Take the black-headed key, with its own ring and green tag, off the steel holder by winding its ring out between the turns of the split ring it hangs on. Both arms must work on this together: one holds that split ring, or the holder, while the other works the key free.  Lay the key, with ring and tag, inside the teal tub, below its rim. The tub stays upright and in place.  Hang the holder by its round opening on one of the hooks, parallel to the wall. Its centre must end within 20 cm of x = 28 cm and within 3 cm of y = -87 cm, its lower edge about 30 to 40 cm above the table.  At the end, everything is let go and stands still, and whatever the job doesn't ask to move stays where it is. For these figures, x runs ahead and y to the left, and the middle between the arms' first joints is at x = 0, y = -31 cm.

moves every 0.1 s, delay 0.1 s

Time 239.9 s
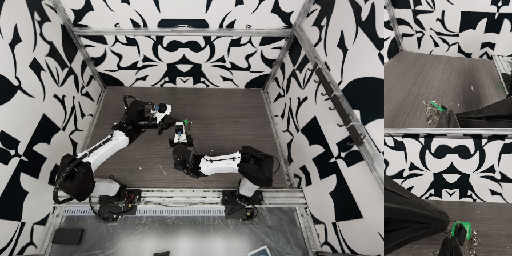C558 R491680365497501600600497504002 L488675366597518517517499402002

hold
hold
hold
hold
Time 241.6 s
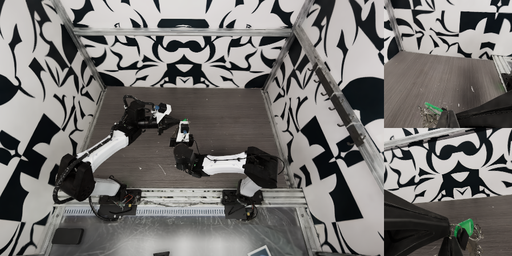C558 R490678364489502599598518510002 L488675366597518517517499402002

R499505496497497521499
R499503496496498525499
R499502496495498527499
R499501495495498528499
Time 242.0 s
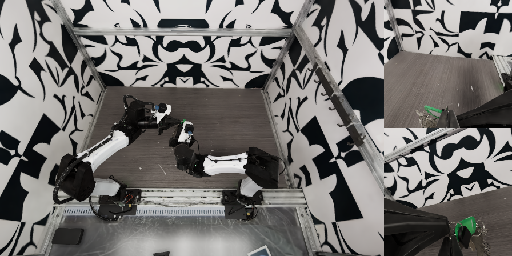C558 R489678364487503599592537511002 L488675366597518517517499402001

R498499495495499529499
R498498495497499521499
R499497496498499514499
R499497497499499507499
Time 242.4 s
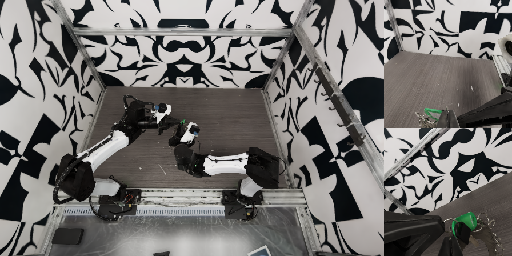C558 R489679364487504599581558509002 L488675366597518517517499402001

R499497497500499504499
R499496497
R498496497
R499496497
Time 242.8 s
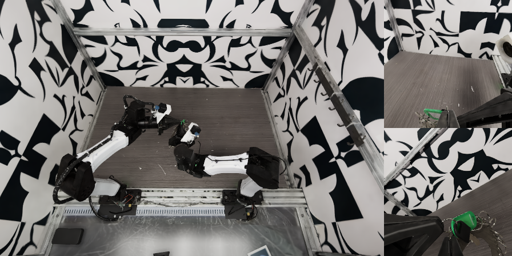C558 R489679364487504599579561508002 L488675366597518517517499402001

R499497497
R499497498
R499498499
hold
hold
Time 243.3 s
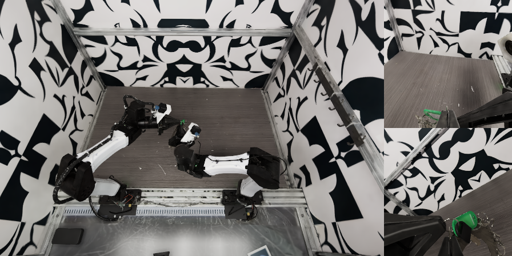C558 R489678363486504599578562509002 L488675366597518517517499402001

hold
hold
hold
hold
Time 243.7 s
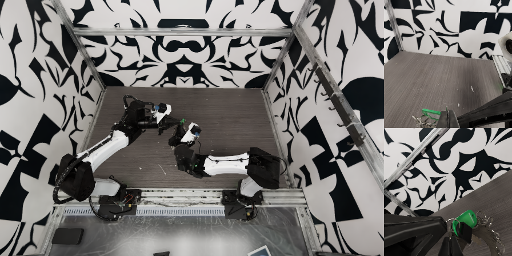C558 R489678363486503599578563509002 L488675366597518517517499402001

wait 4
R500499498498500507499
R500497497497500515499
R501495497496500521499
R502493496495500524499
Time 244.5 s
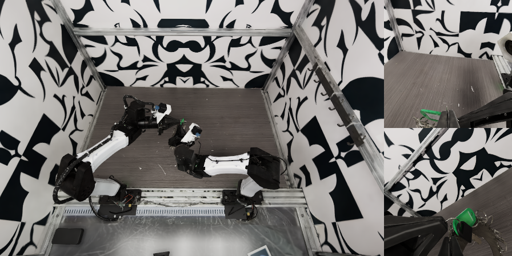C558 R489678363486503599573568508002 L488675366597518517517499402001

R503492496496500519499
R503493496497500513499
R502496497498500507499
R500497498499500505499
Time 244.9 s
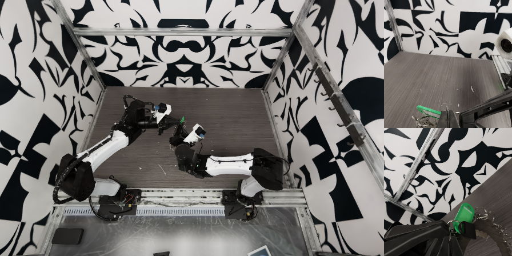C558 R490676362485504599561579506002 L488674366597518516517499401001

R500497498499500503499
R499497498
R499497498
R499497498
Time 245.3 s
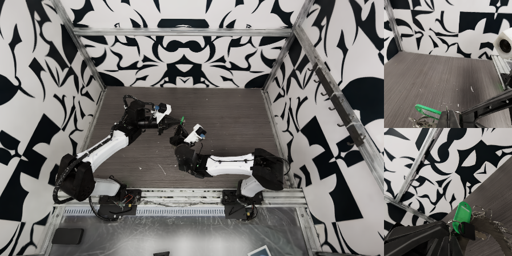C558 R490676362485504599559581505002 L488674366597518516517499401001

R499497498
R500498499
R499498499
hold
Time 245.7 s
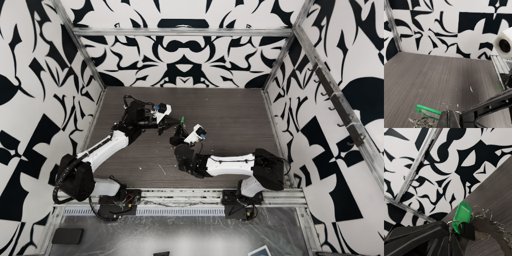C558 R490676362486504599559581505002 L489674366597518516516499401001

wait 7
R500499499
R500499498
R501503498501499495499
R502506499502499489499
R504509500504499482499
R506511500504499478499
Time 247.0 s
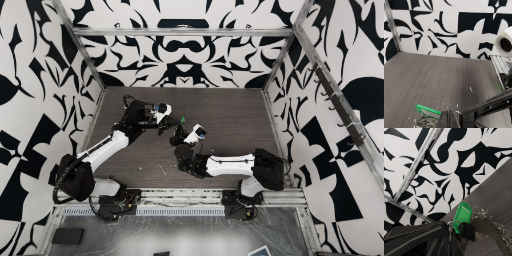C558 R490675361486504599562578506002 L489674366597518515516499401001

R506512500504499481499
R508513501503499480499 L500501501500500502500
R510514501503500479499 L500501501499500504500
R510513502502500482499 L500500501499499504500
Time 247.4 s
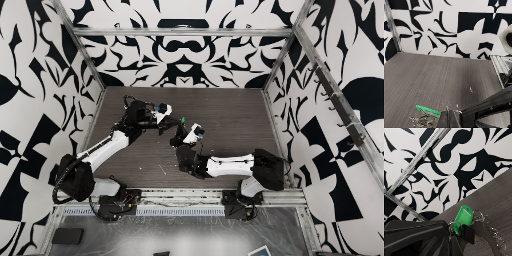C558 R491675361485502599573567509002 L489674365597519515516499401001

R510513502502501482499 L500500501500499503500
R510514503502501481499 L499502502500499503500
R510514503502501480499 L499502502501499503500
R511512504502502480499 L499501502501500503500
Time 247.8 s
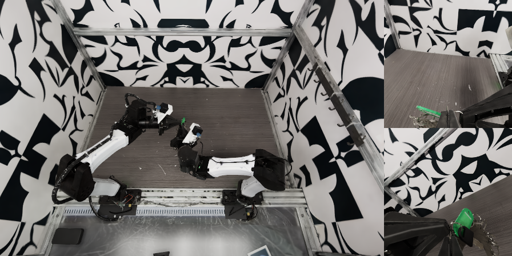C558 R491675361484502599582556512002 L489674365597521515516498401001

R512512504501502484499 L499500502
R511512504501503488499 L499501502
R511513504500503492499 L499503502
R511514504500503493499 L499503502
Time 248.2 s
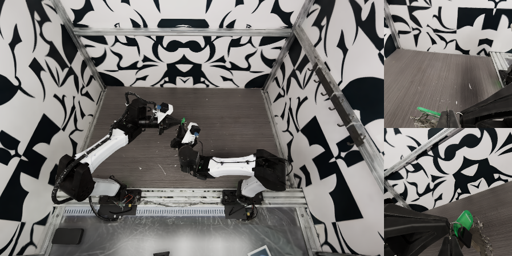C558 R491675361483502598587547514002 L489674365596522515515499401001

R511513504500503495499 L499503502
R511513504499503495499 L499502502
R510511504499504496499 L499500502
R509508503499504497499 L498497502
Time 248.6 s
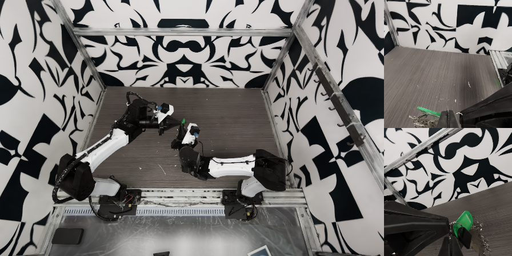C558 R491677361482502598588545515002 L490675365596524514515498401001

R509507503499504497499 L499496502
R509506503499504497499 L499496502
R509506503499504497499 L499496502
R508506503499504497499 L498496503
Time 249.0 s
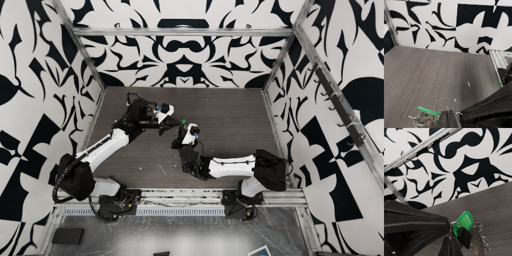C558 R491677360481502598588545516002 L490675365596524514515497401001

R508506503499504497499 L498496503
R508507503499504501499 L499496502
R508509503498504505499 L499496502
R507510503497505509499 L498496503
R506511503496505511499 L498495503
R506510503497505508499 L498495503
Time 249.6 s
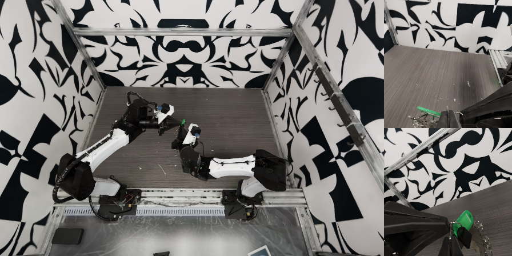C558 R491677360481502598585550516002 L490676365596525514515497401001

R506510503498505505499 L498495503
R506510503498505502499 L498495502
R506510503498505500499 L499495502
R505510503498505499499 L499495502
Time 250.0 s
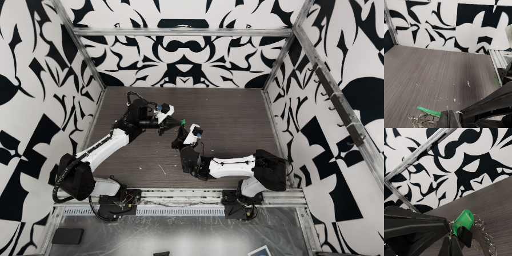C558 R491677360481502598582555515002 L490676365596524514515497401001

R506510503498505499499 L498495502
R505510503499504498499 L499495502
R505510503499504497499 L499495502
R505509503499504497499 L499495502
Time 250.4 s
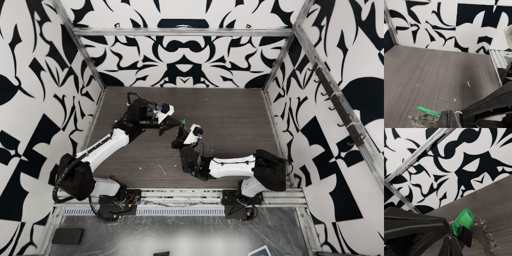C558 R491677360481502598580558515002 L490676365596524514515497401001

R506510503499504495499 L499495502
R507511503499504494499 L499495502
R508512503499504493499 L499495502
R509513503500504492499 L499495502
R509512503499504492499 L499495502
R508512503499504492499 L499495502
